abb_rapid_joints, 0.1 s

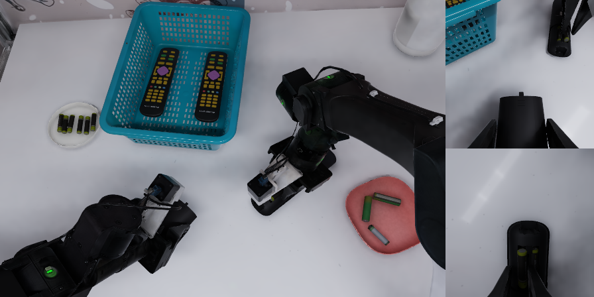R joints 26 118 84 -61 -20 -105, 291 -97 36, -25 27 -93, 77 64 -2, 16. L joints -45 61 20 -2 -5 -5, 216 102 76, 57 -47 -67, -63 -78 0, 50. Camera 10 -15 724, 47 4 -88, 3 -100 -3
T_ROB_R: MoveAbsJ [26.4,117.8,83.6,-61.4,-19.7,-105.0], vmax, fine, tool0;
T_ROB_R: g_MoveTo 16.5;
T_ROB_L: MoveAbsJ [-45.2,60.5,20.3,-1.6,-4.8,-4.8], vmax, fine, tool0;
T_ROB_L: g_MoveTo 49.9;

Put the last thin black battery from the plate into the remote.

T_ROB_R: MoveAbsJ [29.9,114.9,82.8,-60.4,-13.2,-100.3], vmax, fine, tool0;
T_ROB_R: g_MoveTo 24.5;
T_ROB_L: g_MoveTo 46.8;
